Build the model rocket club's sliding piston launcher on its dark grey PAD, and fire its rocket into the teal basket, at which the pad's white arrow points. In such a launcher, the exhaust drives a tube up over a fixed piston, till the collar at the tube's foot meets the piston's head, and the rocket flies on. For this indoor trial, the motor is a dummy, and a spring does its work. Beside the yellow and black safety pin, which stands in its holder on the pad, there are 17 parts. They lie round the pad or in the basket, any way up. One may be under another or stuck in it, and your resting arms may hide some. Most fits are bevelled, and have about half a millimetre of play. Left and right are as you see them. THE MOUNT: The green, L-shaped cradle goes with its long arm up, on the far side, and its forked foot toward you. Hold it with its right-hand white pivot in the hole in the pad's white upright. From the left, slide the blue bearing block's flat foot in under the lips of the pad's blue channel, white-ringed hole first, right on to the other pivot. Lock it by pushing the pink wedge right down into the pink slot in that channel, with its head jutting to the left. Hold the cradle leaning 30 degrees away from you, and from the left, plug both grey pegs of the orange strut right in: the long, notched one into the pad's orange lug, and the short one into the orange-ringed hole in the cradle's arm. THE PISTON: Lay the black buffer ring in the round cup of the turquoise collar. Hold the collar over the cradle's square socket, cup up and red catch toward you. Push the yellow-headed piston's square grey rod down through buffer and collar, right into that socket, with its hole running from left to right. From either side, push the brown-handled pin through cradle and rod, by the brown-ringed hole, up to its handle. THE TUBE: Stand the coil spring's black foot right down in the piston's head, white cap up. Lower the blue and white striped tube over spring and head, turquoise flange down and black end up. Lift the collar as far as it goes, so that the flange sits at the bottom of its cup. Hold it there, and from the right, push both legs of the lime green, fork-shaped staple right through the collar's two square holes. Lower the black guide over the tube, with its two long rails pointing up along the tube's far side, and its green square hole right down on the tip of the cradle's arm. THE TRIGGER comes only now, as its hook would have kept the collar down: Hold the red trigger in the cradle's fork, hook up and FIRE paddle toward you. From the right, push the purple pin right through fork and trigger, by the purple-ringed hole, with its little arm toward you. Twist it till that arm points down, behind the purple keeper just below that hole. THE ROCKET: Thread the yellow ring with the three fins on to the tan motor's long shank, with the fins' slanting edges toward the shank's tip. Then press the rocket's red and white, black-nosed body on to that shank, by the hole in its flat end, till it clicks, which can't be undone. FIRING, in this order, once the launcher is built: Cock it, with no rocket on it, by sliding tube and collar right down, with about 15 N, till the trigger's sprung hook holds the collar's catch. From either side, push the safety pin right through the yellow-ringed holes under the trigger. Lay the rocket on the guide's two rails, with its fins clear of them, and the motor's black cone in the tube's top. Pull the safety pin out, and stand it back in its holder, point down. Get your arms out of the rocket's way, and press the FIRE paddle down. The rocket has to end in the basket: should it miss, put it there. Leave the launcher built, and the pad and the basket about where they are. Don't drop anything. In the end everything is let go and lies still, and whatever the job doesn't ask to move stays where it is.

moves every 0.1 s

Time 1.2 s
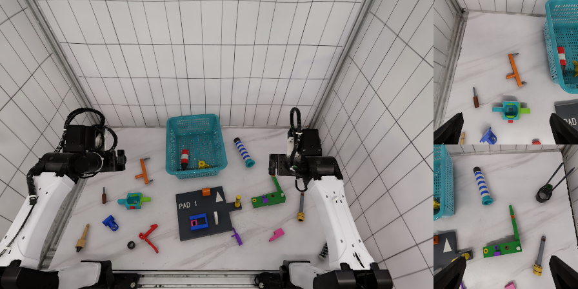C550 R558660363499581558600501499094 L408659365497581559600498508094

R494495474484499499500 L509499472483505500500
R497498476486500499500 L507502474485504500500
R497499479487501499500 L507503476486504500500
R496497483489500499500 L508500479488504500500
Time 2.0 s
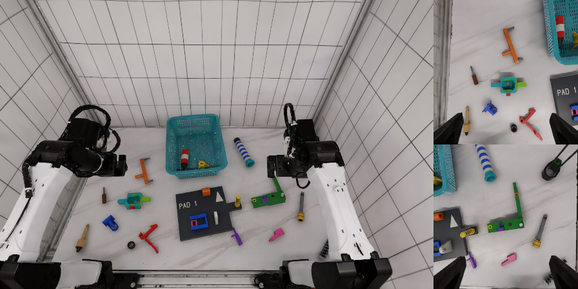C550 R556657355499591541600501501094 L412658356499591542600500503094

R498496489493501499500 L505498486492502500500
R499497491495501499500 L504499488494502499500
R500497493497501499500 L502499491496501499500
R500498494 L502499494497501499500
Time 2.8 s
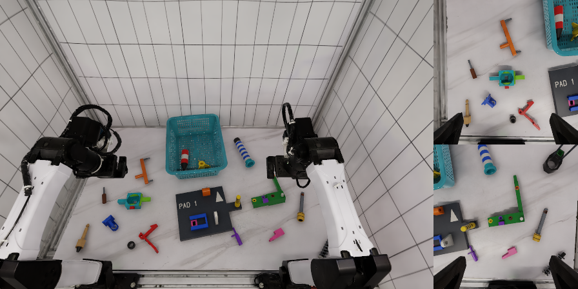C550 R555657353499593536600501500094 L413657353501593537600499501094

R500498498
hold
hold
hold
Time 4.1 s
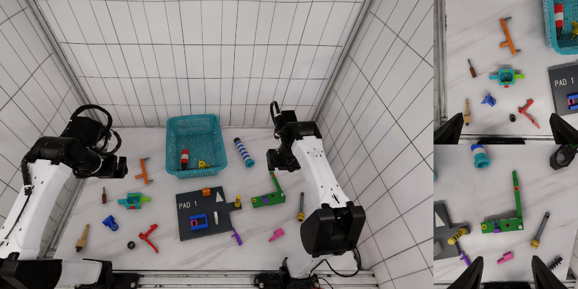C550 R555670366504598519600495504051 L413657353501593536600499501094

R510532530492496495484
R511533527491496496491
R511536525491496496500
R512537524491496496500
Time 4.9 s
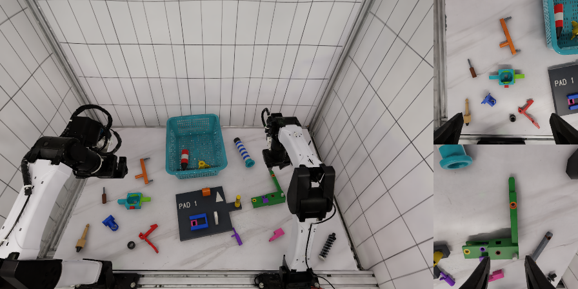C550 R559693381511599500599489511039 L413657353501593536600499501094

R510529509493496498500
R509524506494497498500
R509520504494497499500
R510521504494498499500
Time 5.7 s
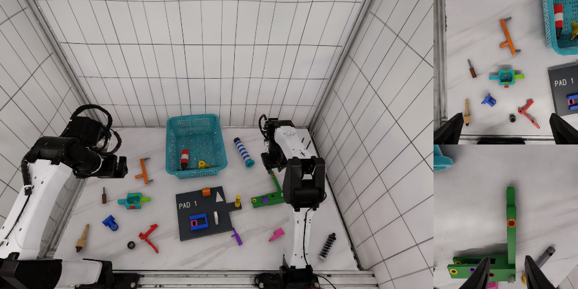C550 R561703384513599493598488515039 L413657353501593536600499501094

R507516500495498499500
R507515500495498500500
R508514499495499500500
R507511498496499500500
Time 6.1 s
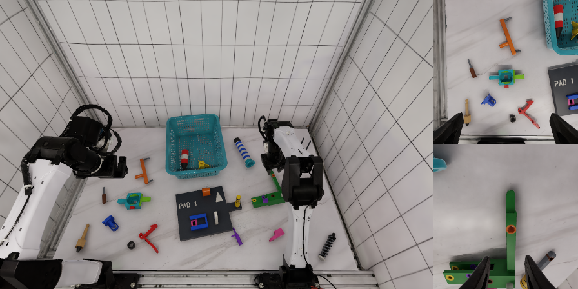C550 R561706385514599492598488516039 L413657353501593536600499501094

R507509497496499500500
R506507496496499500500
R506507496496499500500
R506507496496499500500
R506508496496499500500
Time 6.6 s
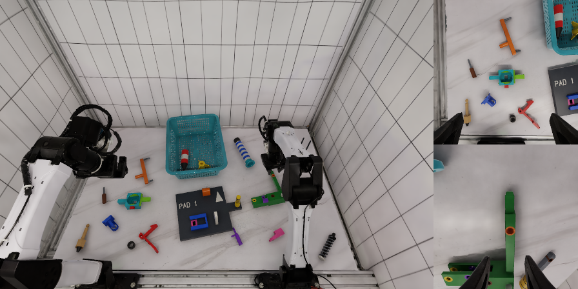C550 R562707386514599491598488517039 L413657353501593536600499501094

R505507496496500500500
R503504496
R501501497
R499499498
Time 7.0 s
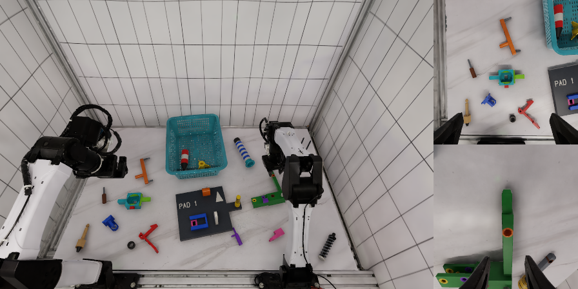C550 R563709385514598488598488517039 L413657353501593536600499501094

R499498499
hold
hold
hold
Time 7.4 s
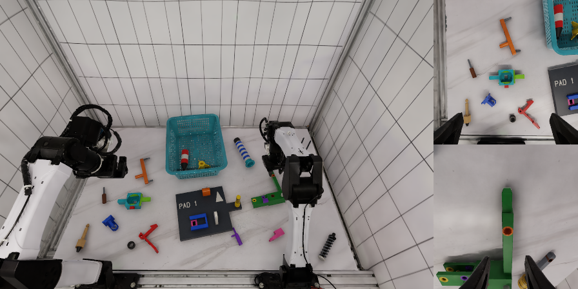C550 R563709385514598488598489517039 L413657353501593536600499501094

hold
R501509499
R503517498
R503522497499500499500
R504519498
R504516501
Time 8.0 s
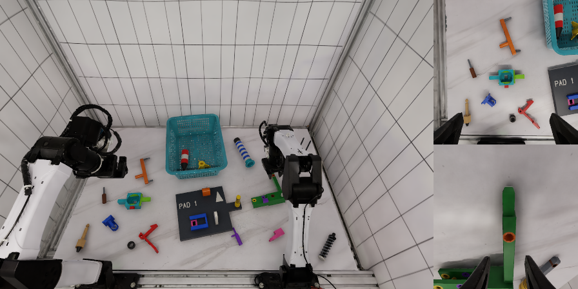C550 R563713384514598487598488517039 L413657353501593536600499501094

R504517501
R504518499
R504517499
R503515499
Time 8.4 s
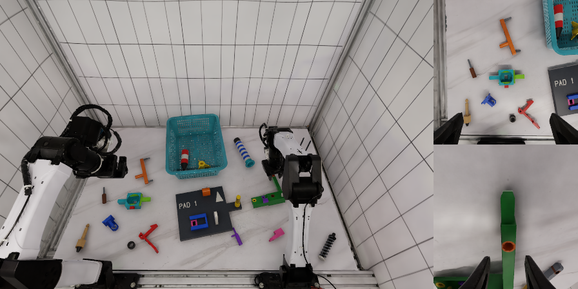C550 R564716384514598487598488517039 L413657353501593536600499501094

R503514499
R503515499
R503514498
R503512498
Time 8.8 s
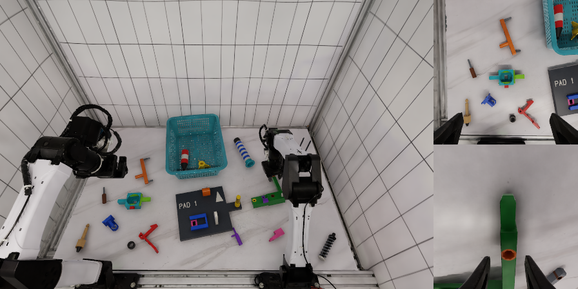C550 R564718384514598488598488517039 L413657353501593536600499501094

R503509498
R502508498
R502507498
R502506498
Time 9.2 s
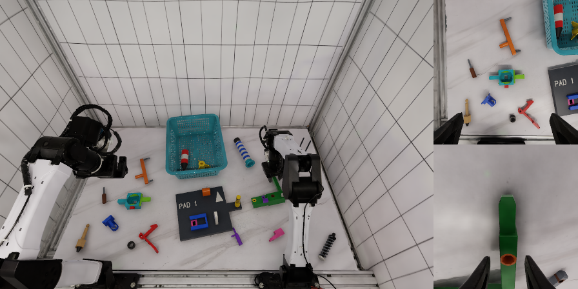C550 R565719383514598487598488517039 L413657353501593536600499501094

R501504499
R501502499
hold
hold
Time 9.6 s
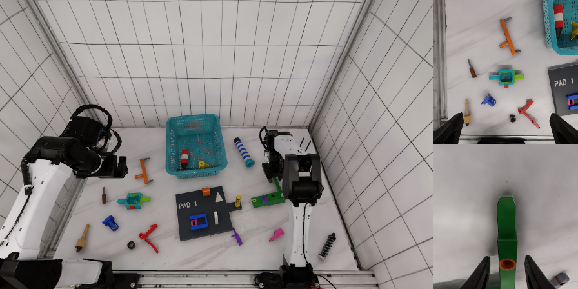C550 R565720383514598487598488517039 L413657353501593536600499501094

hold
R500499500500500500467
R500499500500500500467
R500499500500500500485
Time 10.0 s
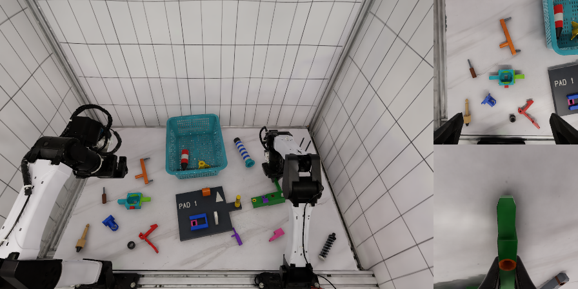C550 R565720383515598487598488517014 L413657353501593536600499501094

R500499500500500500493
R500499500500500500493
R500499500500500500493
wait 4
R500484500 L495514499497494499483
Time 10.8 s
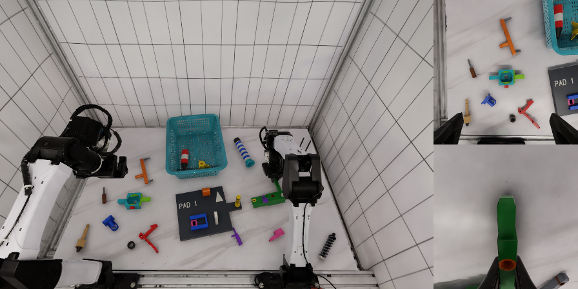C550 R565720383515598487598488517014 L413657353501593536600499501090

R500469501 L490527497494488497483
R500467501 L489530497493487497490
R499459506503500501490 L488531495493485496482
R499456507503500501490 L488527496494484496482
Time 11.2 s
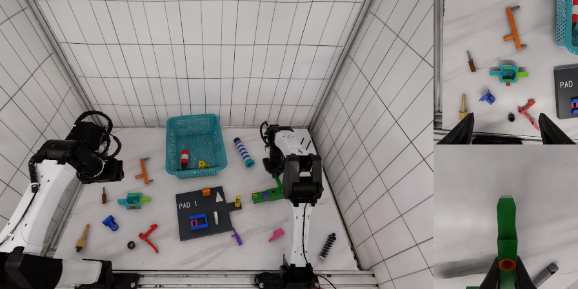C550 R565715385515598489598488517015 L411664352500595531600498509070

R499448510505500501490 L488532494493483495490
R499458507504500501490 L491524495495486496500
R491464505505499503490 L492525493495486496483
R483466504506498505490 L491527492495485496483
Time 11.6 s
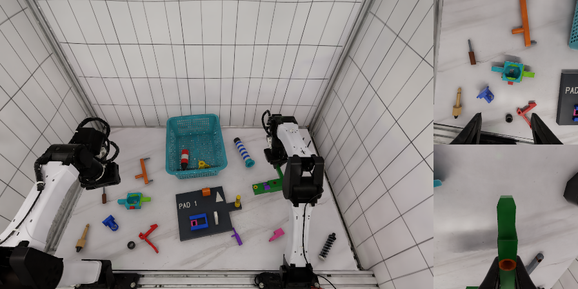C550 R565703390514599495598487516015 L408671351499597526598496521052

R477460509510497507490 L489532489493483496490
R468457515514496511490 L488534486492481495491
R458458516517494513490 L488535485493480495491
R457460514516494514490 L490532485493481496495
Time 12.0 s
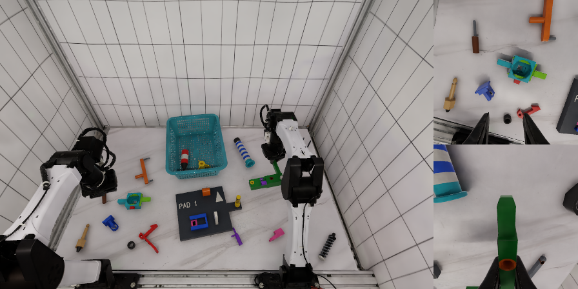C550 R559697394508600503598492518015 L404683347498599517592495538035

R454457515519493515490 L491533483493481496500
R452457516520493517490 L491533482493480496500
R456461514519493515490 L491530481493481496500
R453461513519492516490 L492531478493481496500
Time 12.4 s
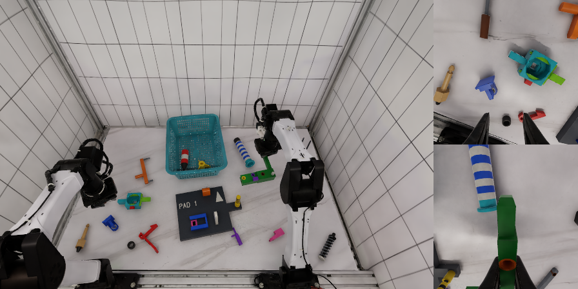C550 R549691397497599515597500523015 L401693342499600510585496553035

R450461513520491518490 L493531477493480496500
R454462512519492517490 L494529477493482497500
R451458511520491518490 L495529475493481497500
R448454511521490519490 L495530473492479497500
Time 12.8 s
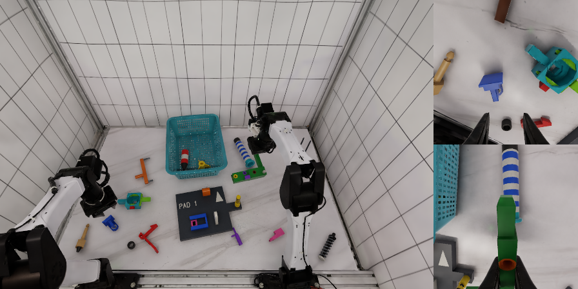C550 R538687399484596524595508530015 L399702337501600504575497566035

R453456510519491518490 L496527474493481497500
R450453508520490519490 L498517480495486498500
R448452506521489520490 L500507489497492499500
R453454503519490518490 L500503492498494499500
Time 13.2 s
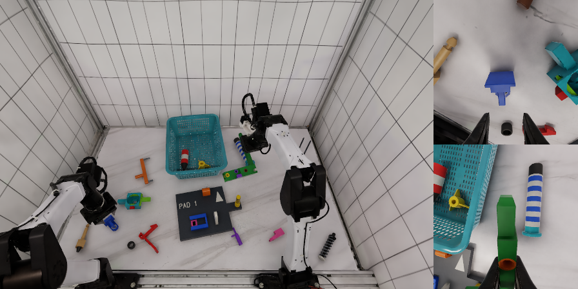C550 R529683399473591531591514538015 L399707333502600500568498573035

R450449501520488519490 L500503491498495499500
R448445500521487521490 L500503490497496499500
R455449500519489519490 L500503490497496499500
R453446496519487520490 L501502490497497499500
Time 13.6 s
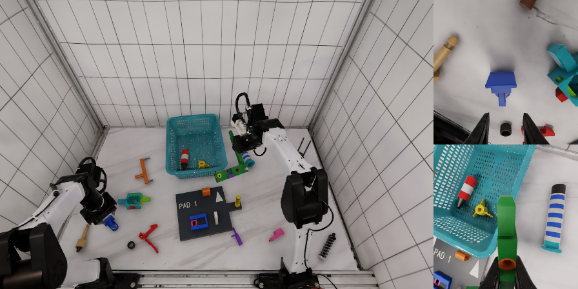C550 R518678398460584537585520548015 L398707333502600500566498575035

R451443493520486521490 L501501491498498499500
R456446492518487520490 L501500493
R454443488519486521490 L501499496
R452440486520485522490 L501500498
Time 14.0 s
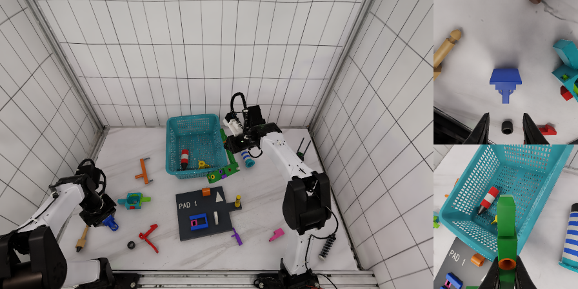C550 R508673395445574539577525559015 L399707331503600499565499576035

R458444486519486520490
R456441482519484521490
R456438479520483522490
R462442480518485520490
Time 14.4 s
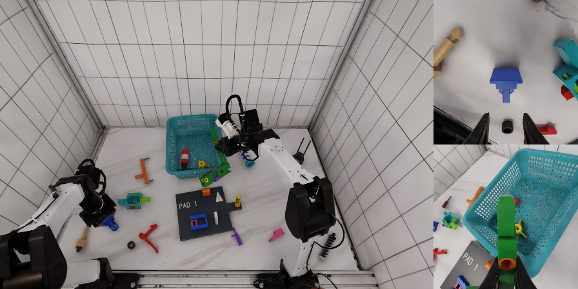C550 R499668390433564538566528570015 L399707331503600499565499576035

R461441475519484521490
R461439471520482522490
R467443474518484519490
R466441470519482520490
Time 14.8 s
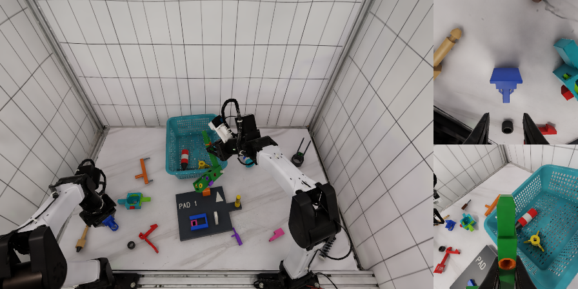C550 R492664384424554535556528578015 L399707331503600499565499576035

R466440466520481521490
R472446469518483519490
R472445463518481520490
R473443459520479521490
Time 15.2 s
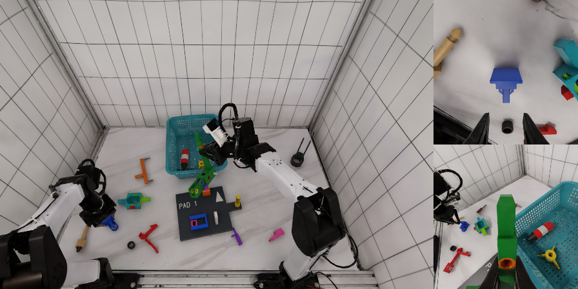C550 R485659376414542528541526587015 L399707331503600499565499576035

R478448463518482519490
R477448458519480520490
R478449454520479521490
R483453460517482518490
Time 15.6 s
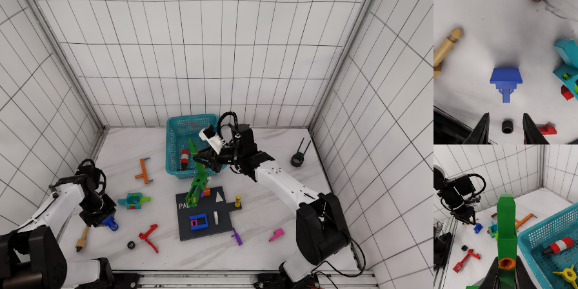C550 R480656368407532520528523593015 L399707331503600499565499576035

R485455455518480518490
R487455451520478519490
R490459457518482517490
R491466453519480517490
